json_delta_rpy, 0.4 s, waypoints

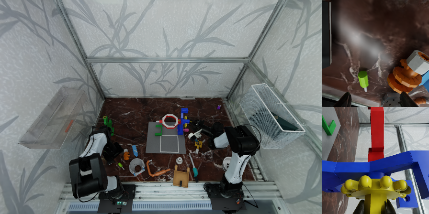R 384 -136 139, 54 84 2, -1 -2 100, 24. L 175 323 60, -11 -20 -97, 70 -71 7, 56. Camera -111 61 894, 64 -1 -77, -1 -100 0

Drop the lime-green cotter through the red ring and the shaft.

{"right": {"grip": 0.00}, "left": {"position": {"x": -13.2, "y": 5.5, "z": -13.1}, "rotation": {"roll": 1.0, "pitch": 4.1, "yaw": 1.2}, "grip": 0.61}}
